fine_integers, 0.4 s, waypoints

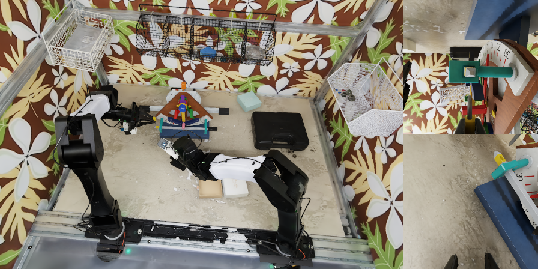R 302 124 94, 62 53 -58, 78 -45 43, 27. L 395 228 154, 19 -88 -43, 98 20 3, 11. Camera -158 2 876, 57 2 -82, 8 -100 3
30163,12432,9385,-22041,-16146,-14049,2651,39506,22810,15388,13574,16250,-8242,1095

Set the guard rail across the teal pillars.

30482,13705,10709,-22264,-14688,-15874,2634,39581,22690,14444,13695,16429,-8311,0
